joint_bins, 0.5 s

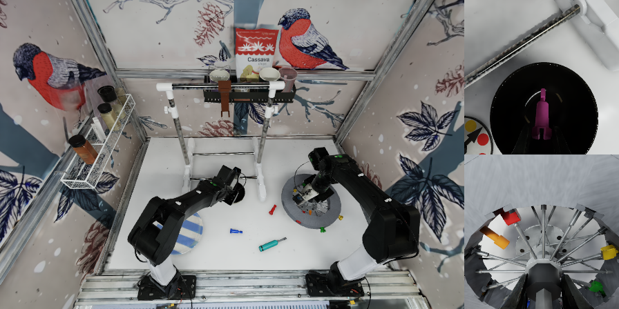R joints 10 95 79 -73 1 -112, 297 -261 131, 2 0 -100, 86 51 2, 32. L joints -33 99 61 -21 1 1, 350 78 71, 42 -28 -86, -55 -84 0, 18. Camera -93 87 894, 63 -2 -77, -1 -100 1

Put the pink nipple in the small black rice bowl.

128 128 128 128 128 128 0 128 129 127 129 128 128 0
